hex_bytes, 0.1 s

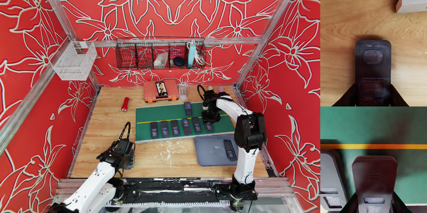R 292 806 482, 2 100 -1, 99 -1 10, 47. L -204 840 254, -1 95 30, 100 1 0, 47. Camera 864, -2 79 61, 100 2 0

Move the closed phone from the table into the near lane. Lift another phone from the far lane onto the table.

800800800800800800F627FD8028057FC7F3803FA0
